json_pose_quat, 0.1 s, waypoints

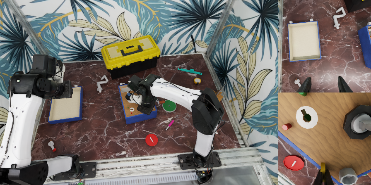R 248 -66 110, 2 1 -100, 86 -50 1, 6. L 273 284 302, 48 0 -88, 0 -100 -1, 45. Camera -139 -7 882, 55 -3 -84, -8 -100 -1
{"right": {"position": [0.248, -0.066, 0.110], "rotation": [0.000, 0.867, 0.498, 0.009], "gripper": 0.006}, "left": {"position": [0.273, 0.284, 0.302], "rotation": [0.003, -0.969, 0.003, -0.248], "gripper": 0.045}}

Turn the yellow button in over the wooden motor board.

{"right": {"position": [0.249, -0.065, 0.110], "rotation": [-0.008, 0.934, 0.357, 0.010], "gripper": 0.000}, "left": {"position": [0.272, 0.284, 0.302], "rotation": [0.003, -0.969, 0.002, -0.247], "gripper": 0.044}}
